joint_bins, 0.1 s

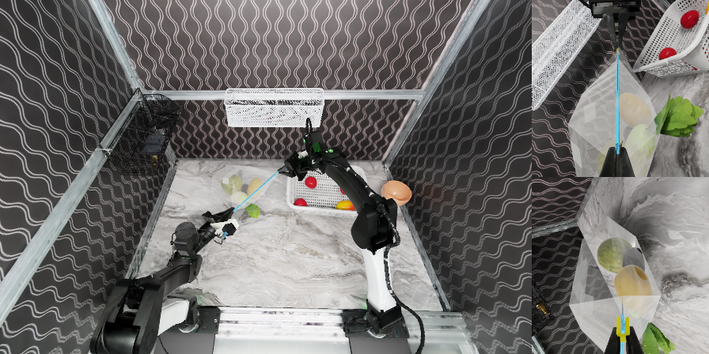R joints 23 129 126 -48 -34 67, 491 -2 216, 27 73 -63, -41 -51 -76, 7. L joints -5 70 12 56 34 52, 315 181 193, 78 -63 -3, -41 -47 -78, 1. Camera -97 38 884, 64 2 -77, 2 -100 -1

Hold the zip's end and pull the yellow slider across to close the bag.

129 127 126 129 128 129 0 128 128 128 128 128 128 0
